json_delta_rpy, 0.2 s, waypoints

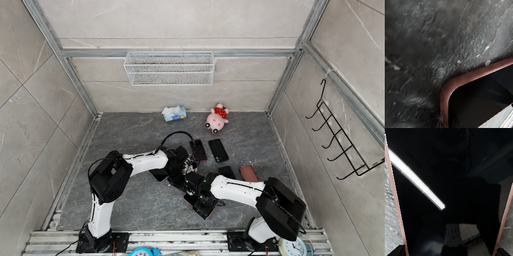R 133 -125 24, -2 -1 -100, 77 -64 -1, 71. L 212 -29 20, -36 -41 -84, -54 -64 54, 12. Camera -117 -57 888, 64 -1 -77, -1 -100 0

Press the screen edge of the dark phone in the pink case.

{"right": {"position": {"x": -5.7, "y": -13.1, "z": -21.0}, "rotation": {"roll": -3.1, "pitch": 0.7, "yaw": -0.1}}, "left": {"position": {"x": -5.3, "y": -0.5, "z": -16.4}, "rotation": {"roll": 1.7, "pitch": -0.5, "yaw": -0.8}, "grip": 0.12}}
